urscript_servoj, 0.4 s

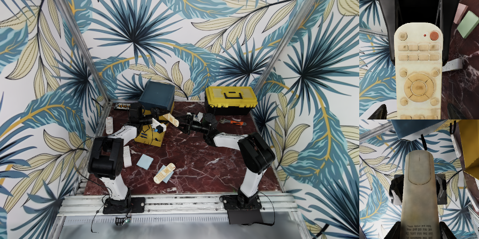R joints 30 107 57 49 -44 108, 376 41 225, 29 96 -2, -32 8 -95, 43. L joints -8 101 61 21 61 93, 415 93 218, 31 -94 -17, -31 7 -95, 66. Camera -113 76 901, 60 -6 -80, -3 -100 5
servoj([0.5190, 1.8591, 0.9956, 0.8634, -0.7640, 1.8770]) # right
rq_move(137) # right
servoj([-0.1458, 1.7617, 1.0588, 0.3624, 1.0696, 1.6191]) # left
rq_move(76) # left

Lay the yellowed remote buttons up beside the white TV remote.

servoj([0.5190, 1.8591, 0.9955, 0.8616, -0.7640, 1.8770]) # right
rq_move(255) # right
servoj([-0.1558, 1.7670, 1.0580, 0.3743, 1.0435, 1.6141]) # left
rq_move(75) # left
